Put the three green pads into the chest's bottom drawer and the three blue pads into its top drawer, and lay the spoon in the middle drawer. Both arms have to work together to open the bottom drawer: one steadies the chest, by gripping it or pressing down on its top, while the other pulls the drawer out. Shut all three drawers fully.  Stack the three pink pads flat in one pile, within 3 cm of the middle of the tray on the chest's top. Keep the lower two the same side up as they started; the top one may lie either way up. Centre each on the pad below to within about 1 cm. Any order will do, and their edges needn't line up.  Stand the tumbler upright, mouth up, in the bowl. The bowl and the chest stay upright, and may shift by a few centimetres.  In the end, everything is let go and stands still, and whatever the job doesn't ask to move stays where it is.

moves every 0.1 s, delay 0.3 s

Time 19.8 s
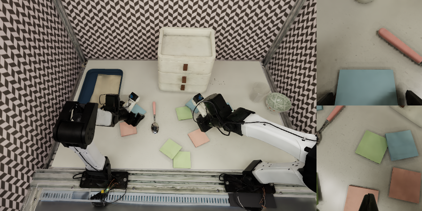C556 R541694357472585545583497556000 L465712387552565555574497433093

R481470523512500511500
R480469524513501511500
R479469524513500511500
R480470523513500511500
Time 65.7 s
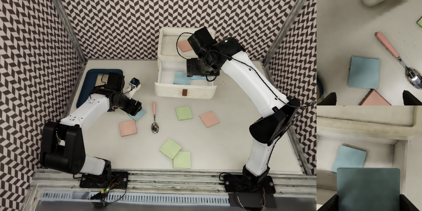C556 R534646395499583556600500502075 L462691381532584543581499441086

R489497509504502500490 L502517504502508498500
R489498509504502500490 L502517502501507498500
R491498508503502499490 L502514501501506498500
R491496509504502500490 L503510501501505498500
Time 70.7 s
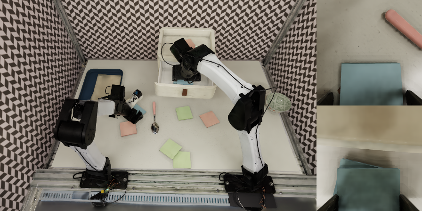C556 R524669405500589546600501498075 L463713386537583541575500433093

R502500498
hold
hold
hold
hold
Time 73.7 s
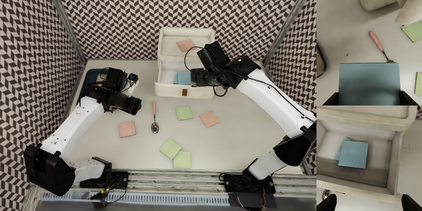C556 R540647380493575565599501510085 L467667368526584547589498454075

R502505493510494505500 L512473512503490500490
R506518488509493503500 L520467517504491500490
R501509493508494504500 L514472515505492499490
R499507498509494505500 L514475517505492499490
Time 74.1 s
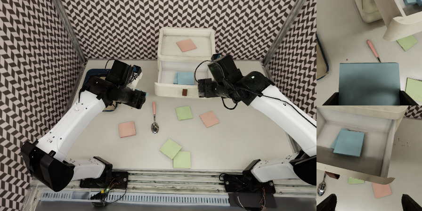C556 R545649373489572569599502514085 L472658370525583551591498458075

R499512502509494506500 L516479519504491500490
R503525498508493505500 L525475524505492499490
R500515501507494505500 L518480520505493499490
R497513504509494506500 L517483521504492499490
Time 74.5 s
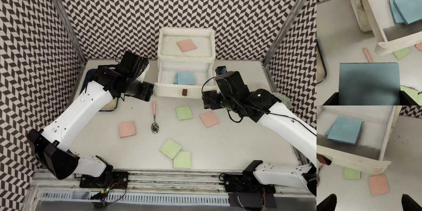C556 R550658367485568571598500520085 L481650374524581553592498461075

R496515507510493506500 L519484524504491500490
R501527505509493505500 L528483530505491499490
R498516506508494505500 L519488523504493500490
R495513509509493505500 L517492523504492500490
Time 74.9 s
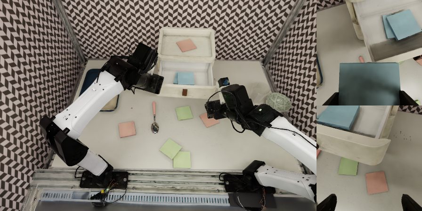C556 R554668365482566573597500523085 L490646380523580555593498464075

R494514511510493506500 L518491525504492500490
R498525509510493505500 L527490531505491500490
R496515508509493505500 L519494524504493500490
R493512511510492506500 L518499523504492501490
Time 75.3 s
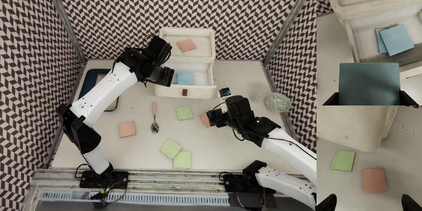C556 R557679364480564574596500527085 L499644386522579557594498467075

R492511515512492507500 L518500524504492501490
R495519514512493506500 L524497529505492500490
R493512512510493505500 L519500524504493500490
R490504513510493505500 L511503517503493501490
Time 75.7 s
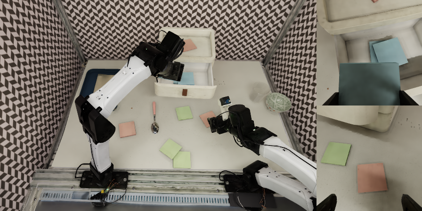C556 R560691364477561575595500530085 L508645393520578559596498471075

R489497515510494505500 L506502512503494501490
R491502512508495504500 L506499512504494501490
R493504510506496504500 L506499512504495501490
R493500510506496504500 L505500511504495501490
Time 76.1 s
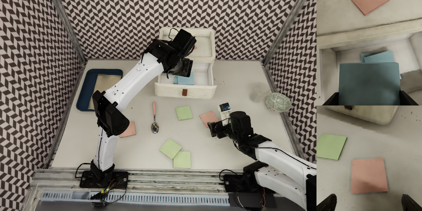C556 R561699364474560576595499532085 L515647398519578560596498473075

R493497510506496504500 L503501510503495501490
R492496509506496504500 L502500509503495501490
R493498508505497503500 L502498510504496501490
R493500507504497503500 L502499509504496501490
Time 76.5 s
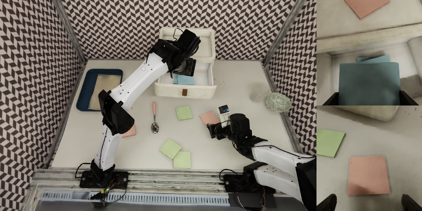C556 R561704365473559576594499534085 L519648400518577561597498475075

R494500507504497503500 L502499509503496501490
R494497507504498503500 L501498508503496501490
R494494506505498503500 L499498507503496501490
R494491506505498503500 L496499505503496501490
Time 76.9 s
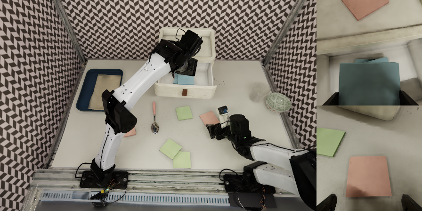C556 R561707366472559576594499535085 L520649401517577561597498475075

R494492505504498502500 L496498505503497501490
R494493505503498502500 L496498505503497501490
R494493505503498502500 L497496505503497501490
R495494505503498502500 L497496505503497500490
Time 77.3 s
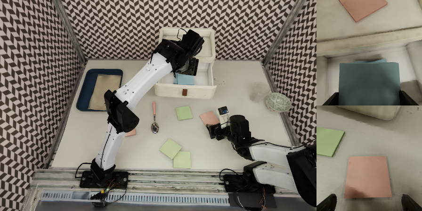C556 R561707366472558577594499535085 L521649401517577561597498476075

R496495504502498502500 L498496504503498500490
R497496503 L500497503
R498497502 L501498502
R500498502
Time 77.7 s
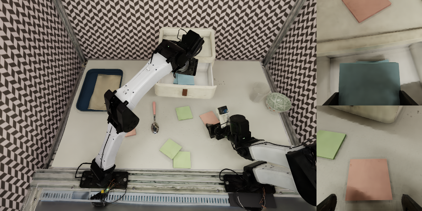C556 R560706367470556577593500537085 L520649402515576563598499478075

hold
hold
hold
hold
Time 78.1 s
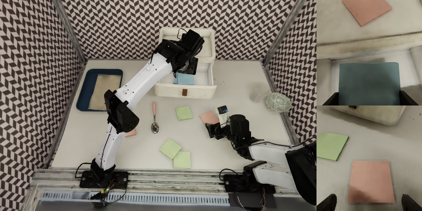C556 R560706367468555577593500537085 L520648403515575564598499479075

hold
hold
L500514502496500500490
L501526505493501500490
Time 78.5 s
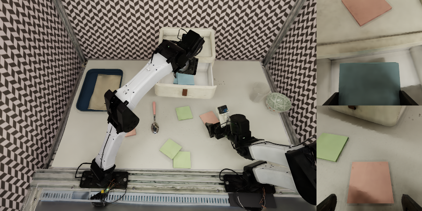C556 R560705367468555578593500537085 L520648403514575564598500479075

L502530506492501500490
L504530506492501500490
L503529508492500500490
L503531508492500501490
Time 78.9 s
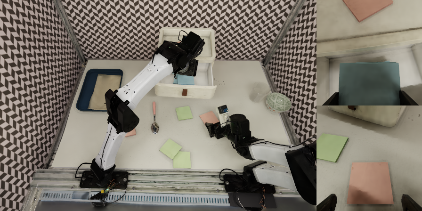C556 R560705367469555578593500537085 L521652403514577562598500478075

L502528508493500501490
L501521506494500500490
L500516506495500499490
L500514506495500499490
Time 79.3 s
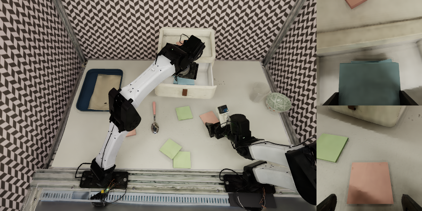C556 R560705367469555578593500537085 L522660404513581558597501477075

L500516506495499499490
L501518506495499500490
L500516506495499500490
L500512505496500499490
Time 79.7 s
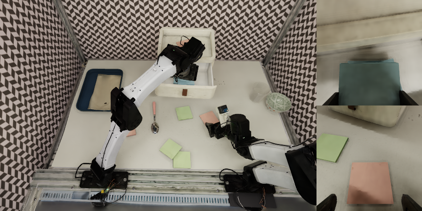C556 R560705367469555578593500537085 L522662404513582556597500477075

L498508504497500499490
L497506503
L497506503
L497505503
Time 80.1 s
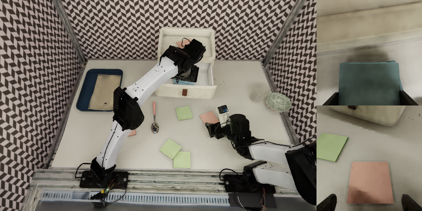C556 R560705367469555577593500537085 L523665405512583554597500478075

L497506502
L497505502
L499505501
L500505500
L501504499
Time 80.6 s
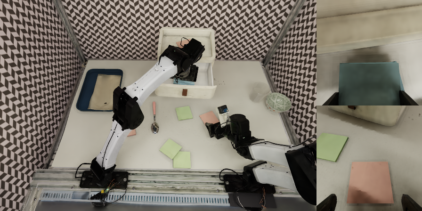C556 R560705367469555577593500537085 L523665406513584553598499478075

L500503499
hold
hold
hold
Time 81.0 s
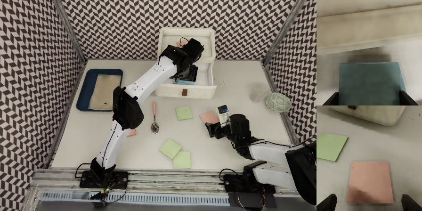C556 R560705367469555577593500537085 L523666406513584552598498478075

R500500500500500500509 L499500499500500501514
R500500500500500500509 L500500499500500501511
R500500500500500500505 L500500500500500501509
hold
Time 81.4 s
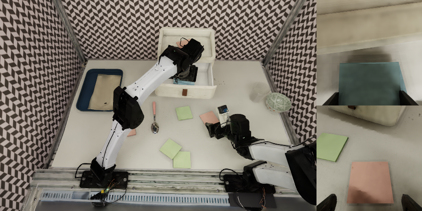C556 R560705367469555577593500537089 L523666406513584552598499478076

hold
hold
R497503507502500500500 L497483498504499499500
R495507514504500501500 L494469496508499499500
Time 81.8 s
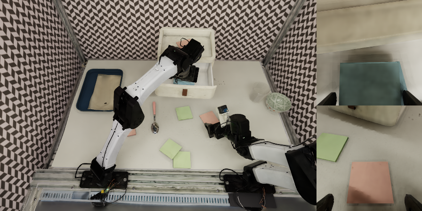C556 R560705367469555577593500537093 L523667406512585552598499478086

R495509515504500501500 L490456493511497499500
R495504514506500502500 L487443489514496498500
R495492513509500503500 L489447489513496497500
R496493510508500503500 L488452478513494497500
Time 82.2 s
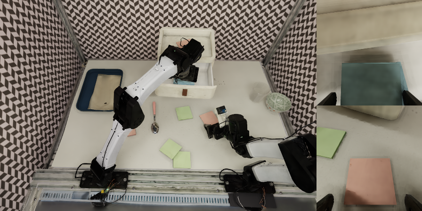C556 R560712368470559574593501537093 L522665406511584554598501479086

R497497507505500502500 L487461470513492497500
R498502504503500501500 L488468467512491498500
R499502501 L494468464514491495500
R500502499 L496470463515491494500
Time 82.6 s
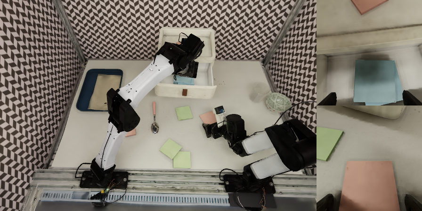C556 R559712371469556577593500537093 L518654401509578562598503482086

R501503497500500500500 L495477459515490494500
R501503496 L496478471513492494500
R501503496 L501487475512493492500
R501503496 L505497476511494491500
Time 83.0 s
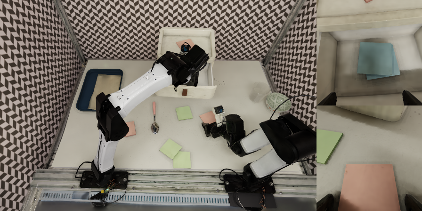C556 R558713372468554578593500537093 L518650387506572569599504487086

R501503496 L508506472510495492500
R501503496 L513513477509498492500
R501503496 L513517488508499492500
R501503496 L508517497507499492500
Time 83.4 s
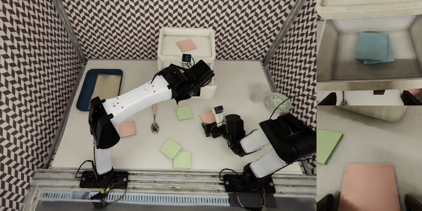C556 R558713372468554578593500537093 L520653377506568574599504489086

R501503497 L504511511506499494500
R501503498 L501506522505500496500
R500503498 L501498535504500497500
R500502498 L499500544
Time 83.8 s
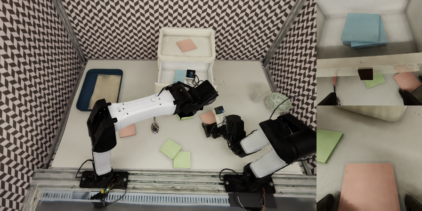C556 R558713371468554578593500537093 L523663373507566575599503488086

R500502498 L501502535
R501503498 L506499535
R501502499 L507494538501503499500
R501502498 L507492534502502498500
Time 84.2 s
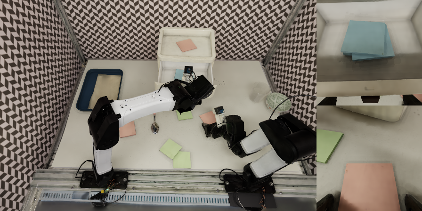C556 R558713371468554578593500537093 L522665383506564576600502490086

R501502498 L506493538502502498500
R500502498 L505494539
R501502498 L506494533502502498500
R501502498 L505495536
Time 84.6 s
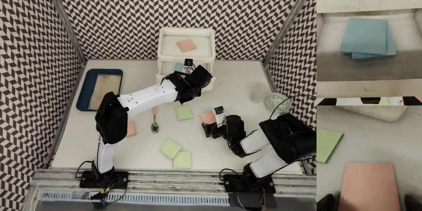C556 R558713371468554578593500537093 L523666393505565576599503490086

R501502499 L505495533
R500502499 L505494534
R500502499 L502496523
R500502499 L501497519
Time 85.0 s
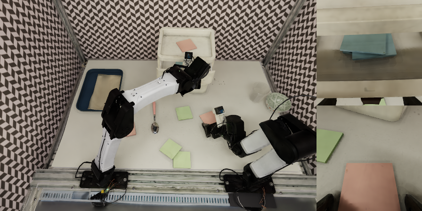C556 R559713371468554578593500537093 L525666405506564576600502491086

R500502499 L502496516
R500502499 L503496518
R501502499 L501497517
R501502499 L500498514
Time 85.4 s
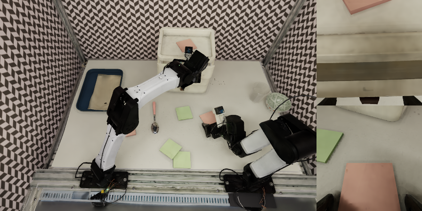C556 R559713371468554578593500537093 L525665411506564577600502490086

R500502499 L500498512
R500502499 L500498512
R500502499 L500498512
R501502499 L500498512
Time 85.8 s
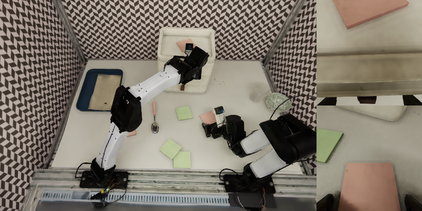C556 R559713371468554578593500537093 L526665416507564577599501490086

R500502499 L500498509
R501502499 L500498506
L500498506
L500498506
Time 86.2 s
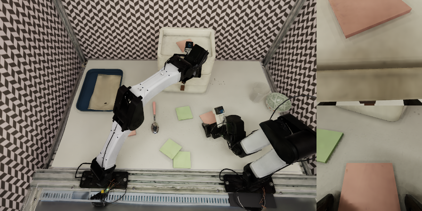C556 R559713371468554578593500537093 L527665418506564576599502490086

R500502499 L500497506
R500502499 L500497506
L500498506
L500498506
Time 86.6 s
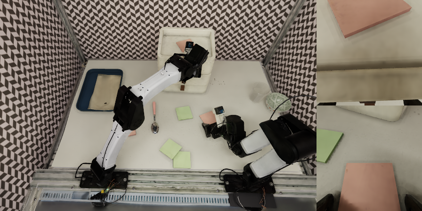C556 R559713371468554578593500537093 L527665418507565576599502489086

L500497505
L501497505502498499500
L501498504
L501498503
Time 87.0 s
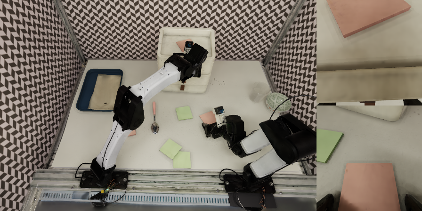C556 R559713371468554578593500537093 L526665419507565575599502488086

hold
L499498499
L500498499
L500498499
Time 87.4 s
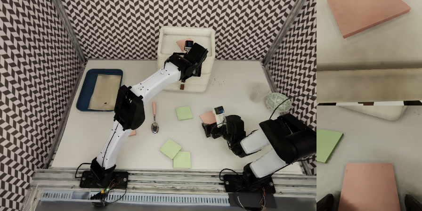C556 R559713371468554578593500537093 L527665420508565576599502489086

L499498499
L499498499
hold
hold
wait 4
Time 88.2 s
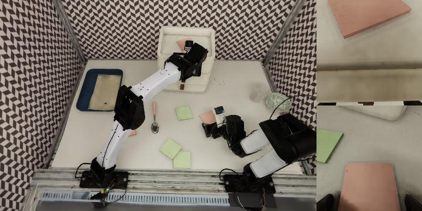C556 R559713371468554578593500537093 L527665420507564576599502489086

hold
R500502500
R500504500
R500504500
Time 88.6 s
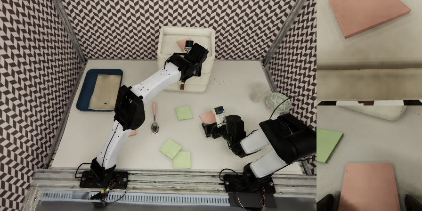C556 R559713371468554578593500537093 L527665420507564577599502490086

R501504498
R501504497
R501504497
R501504497
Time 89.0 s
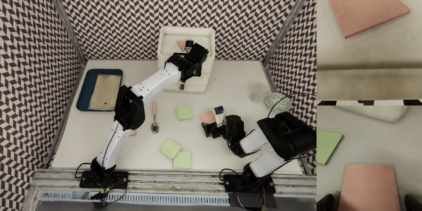C556 R558713372468552579593500538093 L527665420506564577599502490086

R501504497
R501504497
R501504497
R501504497
R501504498
R501504498
R501504498
R501503498
R501504498498500499460
R501504498498500499460
R501504498498500499460
R502504498498500499460
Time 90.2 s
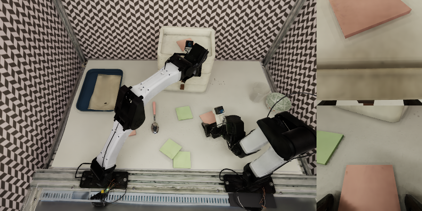C556 R558713372468552579593500538075 L527665420506564577599502490086

R501504498498500499460
R501504498498500499460
R501488498
R501472498
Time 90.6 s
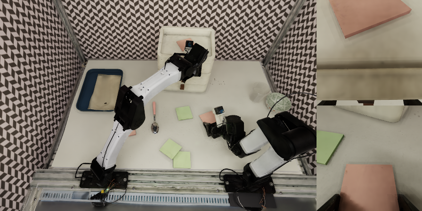C556 R558713372468552579593500538075 L527665420506564577599502490086

R501473498
R498477505
R495478514506500503490
R494478516507500503490
R494478515508500504490
